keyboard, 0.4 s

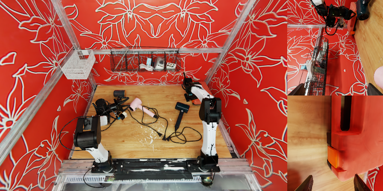R 424 802 639, 46 86 22, 88 -47 2, 55. L -120 667 505, 91 1 42, 0 100 -1, 85. Camera 877, -1 76 65, 100 1 0

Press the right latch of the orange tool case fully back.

R> a5 r23 s5 i6 q3 j13
